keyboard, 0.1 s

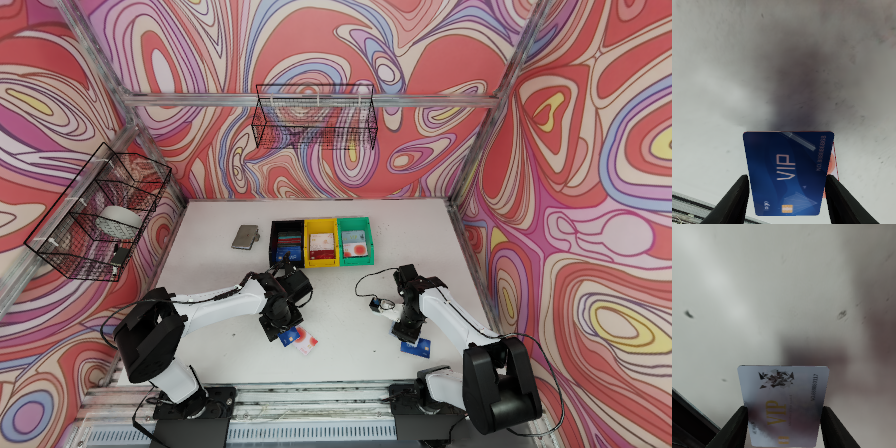R 203 855 300, 0 100 -1, 46 1 89, 53. L -147 857 304, 1 100 0, 81 -1 58, 53. Camera 908, 0 77 63, 100 0 0

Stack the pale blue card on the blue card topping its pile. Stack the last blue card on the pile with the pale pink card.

R> d4 s3 q1 x3 L> d5 s2 q1 x3
